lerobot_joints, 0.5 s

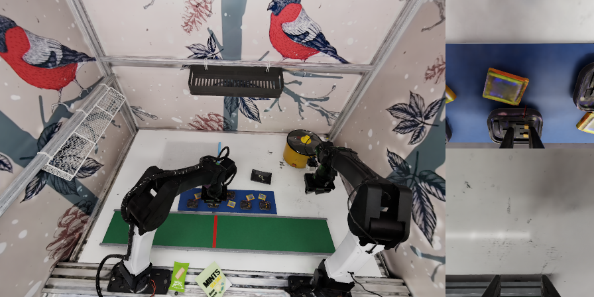R joints -6 104 78 -64 1 -6, 330 -340 79, 0 -1 -100, -1 -100 1, 35. L joints -39 117 82 -56 1 -39, 290 69 26, -1 0 -100, 1 -100 0, 16. Camera -82 29 809, 66 2 -75, 4 -100 1
{"right_j1.pos": -5.6, "right_j2.pos": 104.4, "right_j3.pos": 78.4, "right_j4.pos": -63.8, "right_j5.pos": 1.0, "right_j6.pos": -5.6, "right_grip.pos": 38, "left_j1.pos": -38.7, "left_j2.pos": 116.7, "left_j3.pos": 82.2, "left_j4.pos": -55.6, "left_j5.pos": 0.9, "left_j6.pos": -39.5, "left_grip.pos": 17}

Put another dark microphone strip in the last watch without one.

{"right_j1.pos": 7.3, "right_j2.pos": 113.2, "right_j3.pos": 88.1, "right_j4.pos": -65.2, "right_j5.pos": 0.9, "right_j6.pos": 7.4, "right_grip.pos": 37, "left_j1.pos": -34.0, "left_j2.pos": 116.3, "left_j3.pos": 86.9, "left_j4.pos": -60.6, "left_j5.pos": 0.8, "left_j6.pos": -28.2, "left_grip.pos": 17}
